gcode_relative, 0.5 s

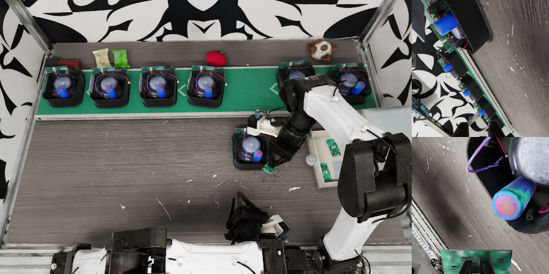R 253 -185 100, -38 32 -87, 66 -57 -50, 5. L 151 -85 116, 87 13 -48, -48 43 -76, 16. Camera -17 -20 881, 41 2 -91, -1 -100 -2

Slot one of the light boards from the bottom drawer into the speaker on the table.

T1 G91 G1 X-13.8 Y39.1 Z2.2 A0.5 B4.6 C-6.4 S0.0
T2 G91 G1 X0.0 Y0.0 Z0.0 A0.0 B0.0 C0.0 S16.5
